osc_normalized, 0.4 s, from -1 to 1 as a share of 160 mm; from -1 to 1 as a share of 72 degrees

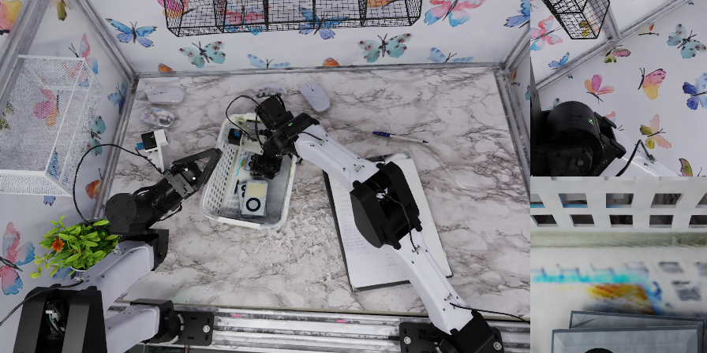R 421 128 27, 8 55 -83, 99 -16 -1, 76. L 308 173 278, 61 -77 21, -48 -15 86, 76. Camera 0 -5 854, 41 12 -90, 5 -99 -11

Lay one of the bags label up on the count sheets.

[-0.004, -0.001, -0.002, 0.000, 0.000, 0.000, -0.62, 0.000, 0.000, 0.000, 0.000, 0.000, 0.000, -0.61]
